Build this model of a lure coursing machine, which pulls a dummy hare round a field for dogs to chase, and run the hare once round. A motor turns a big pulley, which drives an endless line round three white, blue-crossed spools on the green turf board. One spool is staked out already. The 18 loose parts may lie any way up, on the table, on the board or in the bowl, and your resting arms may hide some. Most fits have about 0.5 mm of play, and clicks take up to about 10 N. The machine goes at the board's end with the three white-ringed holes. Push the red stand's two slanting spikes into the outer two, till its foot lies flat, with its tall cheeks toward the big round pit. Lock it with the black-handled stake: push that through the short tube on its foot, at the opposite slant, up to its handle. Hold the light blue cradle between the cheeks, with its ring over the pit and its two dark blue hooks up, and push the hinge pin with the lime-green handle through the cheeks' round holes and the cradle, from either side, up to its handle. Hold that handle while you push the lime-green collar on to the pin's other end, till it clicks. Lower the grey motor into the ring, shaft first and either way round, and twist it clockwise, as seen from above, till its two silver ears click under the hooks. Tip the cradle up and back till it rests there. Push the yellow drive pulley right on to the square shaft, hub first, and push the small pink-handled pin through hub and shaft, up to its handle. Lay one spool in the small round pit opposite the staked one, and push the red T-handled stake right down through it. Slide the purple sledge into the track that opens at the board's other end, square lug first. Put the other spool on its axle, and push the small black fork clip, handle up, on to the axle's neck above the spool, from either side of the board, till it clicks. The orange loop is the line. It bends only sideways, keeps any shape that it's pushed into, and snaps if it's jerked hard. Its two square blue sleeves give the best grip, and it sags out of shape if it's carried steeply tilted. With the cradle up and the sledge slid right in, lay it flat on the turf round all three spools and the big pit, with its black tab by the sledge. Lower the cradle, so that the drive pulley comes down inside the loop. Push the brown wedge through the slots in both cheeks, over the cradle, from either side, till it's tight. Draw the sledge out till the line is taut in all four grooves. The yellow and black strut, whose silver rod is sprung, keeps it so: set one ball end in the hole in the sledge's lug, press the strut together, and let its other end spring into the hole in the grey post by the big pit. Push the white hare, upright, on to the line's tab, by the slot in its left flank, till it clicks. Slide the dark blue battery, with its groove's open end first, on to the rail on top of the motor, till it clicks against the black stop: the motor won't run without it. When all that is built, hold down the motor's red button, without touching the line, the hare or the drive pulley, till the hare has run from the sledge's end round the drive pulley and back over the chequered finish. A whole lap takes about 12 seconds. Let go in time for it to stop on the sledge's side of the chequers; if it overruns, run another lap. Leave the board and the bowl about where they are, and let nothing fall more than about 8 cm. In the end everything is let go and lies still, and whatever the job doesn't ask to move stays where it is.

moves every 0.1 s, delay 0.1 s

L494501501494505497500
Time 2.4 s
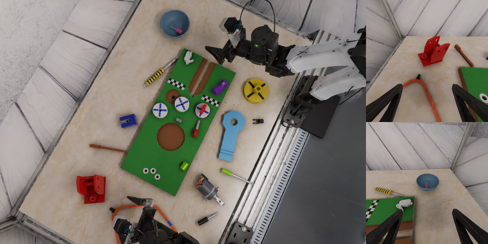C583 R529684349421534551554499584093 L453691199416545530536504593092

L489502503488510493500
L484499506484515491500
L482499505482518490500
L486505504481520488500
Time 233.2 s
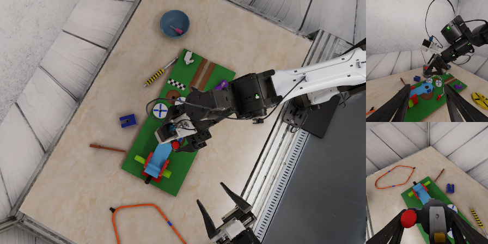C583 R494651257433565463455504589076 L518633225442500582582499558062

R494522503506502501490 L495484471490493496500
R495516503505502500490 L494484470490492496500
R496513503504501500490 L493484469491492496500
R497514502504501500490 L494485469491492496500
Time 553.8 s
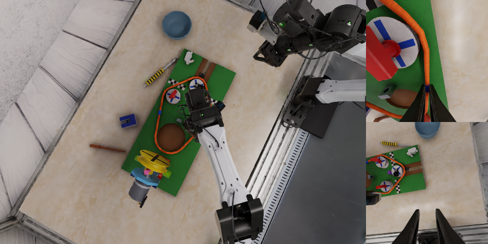C583 R561666325463591519561509579031 L517703266499600496575498434006

L501509503
L501506503
L501504501
L501504501
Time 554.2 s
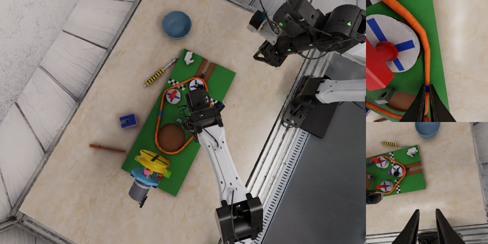C583 R561666325463591519561509579031 L516705266499600497575499434006

L501504501
L501504501
L501503501
L502503500
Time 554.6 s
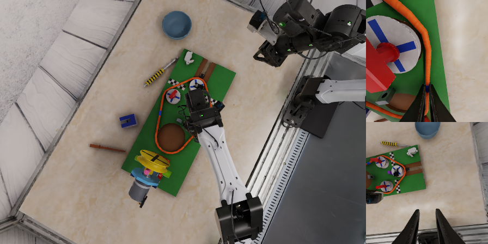C583 R561666325463591519561509579031 L516705266498600498575500434006

L502502499
L502502499
L502502498
L501501498
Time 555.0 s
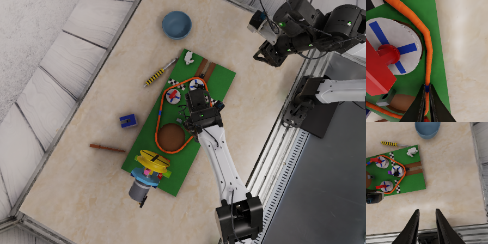C583 R561666325463591519561509579031 L517706267499600498575500433006

L501501498
L501501498
L501501498
L501501498
L501501498
L500501498
L500501498
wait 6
L500500500
L501500501
L500500501499500500514
L500500501499500500514
L500499501500500501511
L498498505
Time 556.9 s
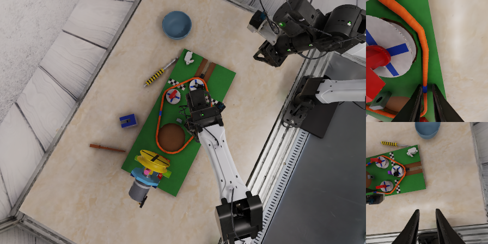C583 R561666325463591519561509579031 L518706266500600495574497433019

L498498505
L498498505
L498498505
L498498505
L498498505
L498498505
L498498505
L498498505
L499498505
L499498504
L499498504
L499498503
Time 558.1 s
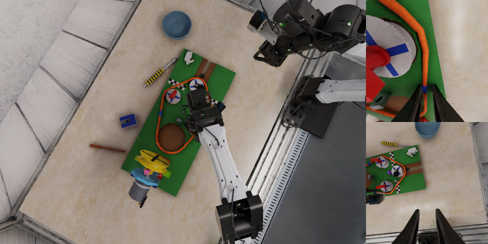C583 R561666325463591519561509579031 L518706266499600495575498433019

L499498503
L499498503
L499498503
L499498503
L499498503
hold
L502498496
L502498495
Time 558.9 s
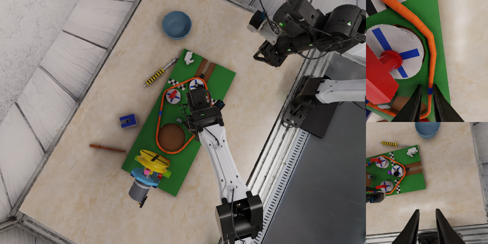C583 R561666325463591519561509579031 L517706268497600499575501433019

L502498495
L502499495
L501498496
L501498498
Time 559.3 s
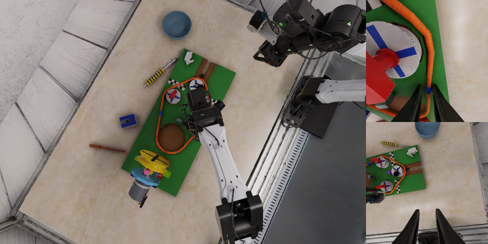C583 R561666325463591519561509579031 L517706267498600498575500433019

hold
hold
hold
L500499502
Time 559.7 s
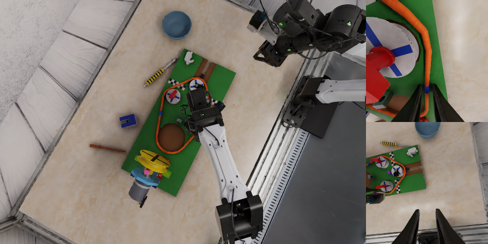C583 R561666325463591519561509579031 L517706266498600496575499433019

L500486502501498499500
L501474502502496498500
L500463506506492497500
L501459507509490497500
L500459507513485495500
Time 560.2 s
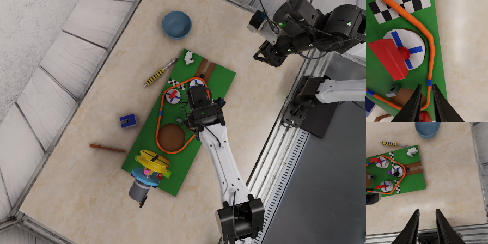C583 R561666325463591519561509579031 L517701268499600499577500436019

L498456510517482495500
L495459511519479493500
L494466511520478492500
L494473510519478491500
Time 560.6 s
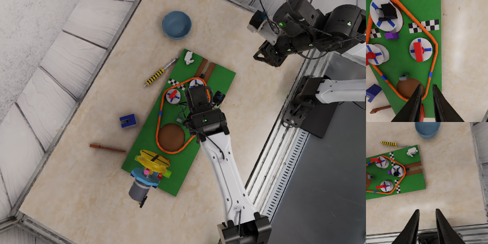C583 R561666325463591519561509579031 L517689271502599513586505449019

L495475512520479491500
L494471514521479490500
L494467515523479490500
L494464514524480489500
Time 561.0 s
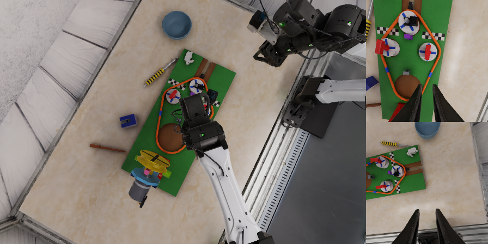C583 R561666325463591519561509579031 L516683271506596528595503468019

L494463513524481489500
L494461513524482488500
L494460512525482488500
L495459510525483487506
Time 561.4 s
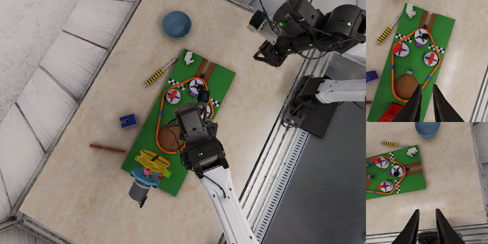C583 R561666325463591519561509579031 L515675272509588546599497487019

L495457508525483486506
L495454507526485486510
L496453505526486485508
L498452502527487485511
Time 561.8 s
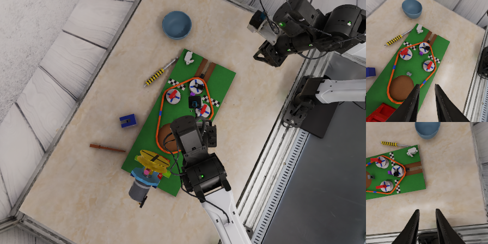C583 R561666325463591519561509579031 L515666272511577563599484503029

L499451501527488485507
L500450497527490484511
L500448496527491484508
L501448491528492484511
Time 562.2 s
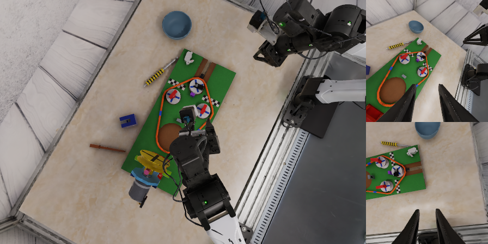C583 R561666325463591519561509579031 L515655269513562578594467511043

L503448489528493484507
L500450485527493484511
L496451483527492484507
L488458480525490485511
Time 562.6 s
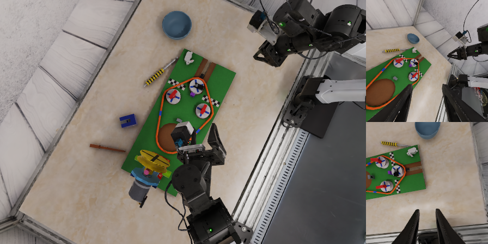C583 R561666325463591519561509579031 L516645263513542590585448512056

L483464478524488485507
L477469478523486486511
L474473477522485486507
L473474475522485487511
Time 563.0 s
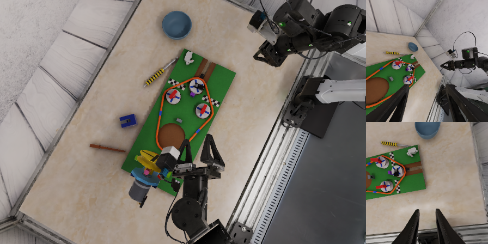C583 R561666325463591519561509579031 L511640256505525597572432514070

L473474472522485488507
L475474469523486488511
L478474467524486489507
L481475465524487490511
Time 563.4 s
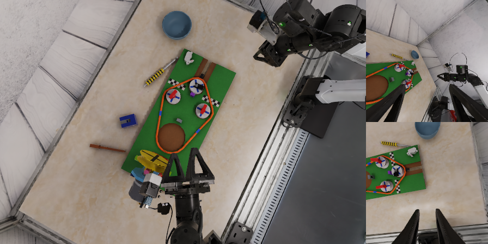C583 R561666325463591519561509579031 L502639247491512599556418515083

L484475463525488490507
L487475460525488491505
L490476458526489492500
L495477457526490493500
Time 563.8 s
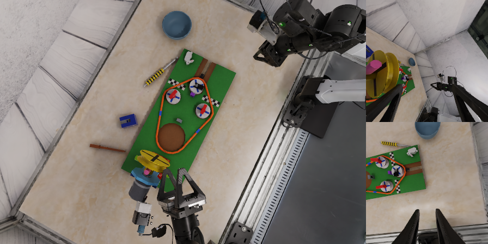C583 R561666325463591519561509579031 L496638236477497597540408507092

L497479456527491494500
L498485457525491494500
L497490458524490494500
L493499465520490493500
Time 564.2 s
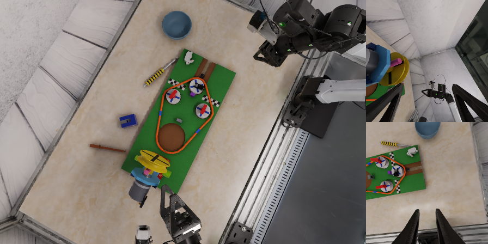C583 R561666325463591519561509579031 L494639223465483592526404492092

L489506471517489493500
L486512478513489493500
L484517482510489494500
L484519484508489494500
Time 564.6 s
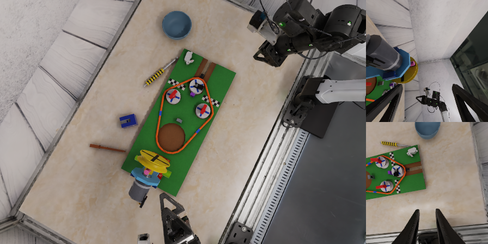C583 R561666325463591519561509579031 L490646217454480586513402484092

L484518485507488495500
L485516485506488496500
L485516486505488497500
L490506487505490500500
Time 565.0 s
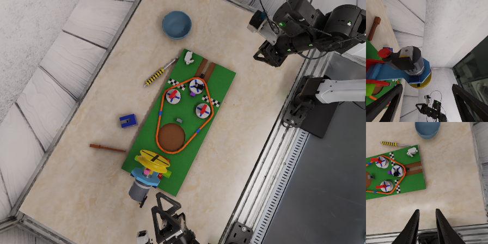C583 R561666325463591519561509579031 L484658215444487582499401484092

L491504489504491501500
L493500490504492502500
L493504492503493501500
L495505493503494501500
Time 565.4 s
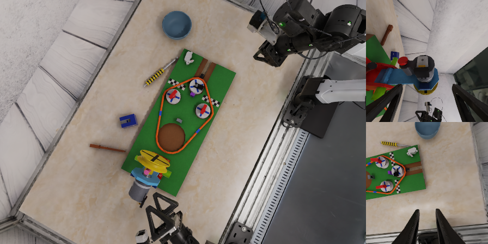C583 R561666325463591519561509579031 L480664213437491578494402484092

L497501494503495502500
L498498495503495503500
L499495495503496504500
L499497496502496504500
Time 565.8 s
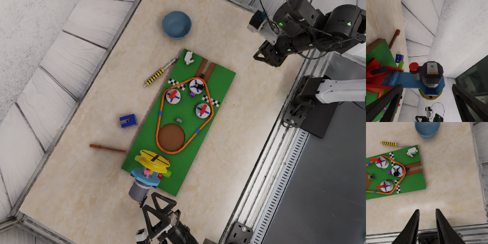C583 R561666325463591519561509579031 L478668213434495575490402484092

L499498497502497503500
L500497498502497503500
L501494498502498504500
L501490498503498505500
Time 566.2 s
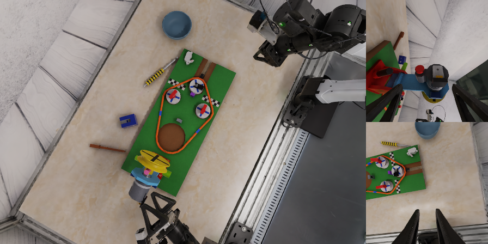C583 R561666325463591519561509579031 L477671213433497574487402485092

L501489497503498506500
L501488497503498506500
L502488497503498506500
L502487497503499506500
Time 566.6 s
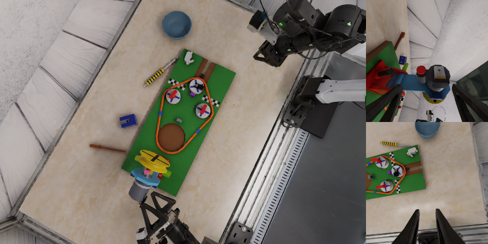C583 R561666325463591519561509579031 L477672213432498574487402485092

L502489498503499505500
L502492498502499504500
L502496498
L502499499
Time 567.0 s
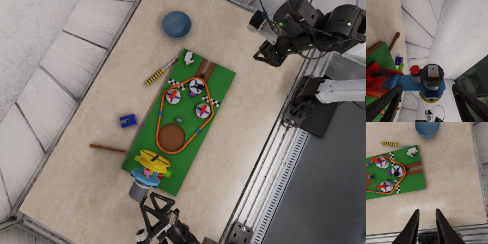C583 R561666325463591519561509579031 L477669212432493573492402482092

hold
hold
hold
hold
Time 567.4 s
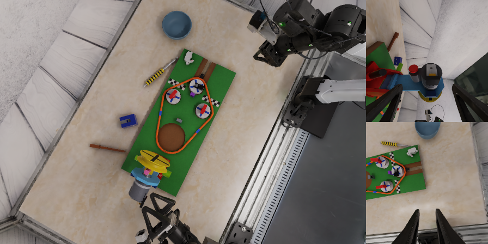C583 R561666325463591519561509579031 L477668212432492572493402482092

L493502506
L487501511500500499500
L485499513
L485494512
L487495510
